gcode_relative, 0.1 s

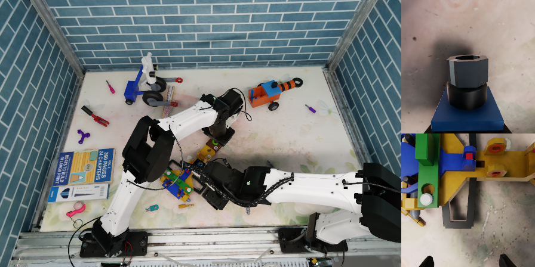R 149 -1 68, 29 36 -89, 78 -63 0, 61. L 356 -39 25, 13 -12 -98, -65 -76 0, 48. Camera -100 31 833, 51 0 -86, -2 -100 -1

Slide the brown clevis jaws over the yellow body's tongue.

T1 G91 G1 X-0.6 Y2.5 Z-1.4 A0.0 B0.1 C-0.2 S61.1
T2 G91 G1 X0.0 Y0.0 Z0.0 A0.0 B0.0 C0.0 S33.9
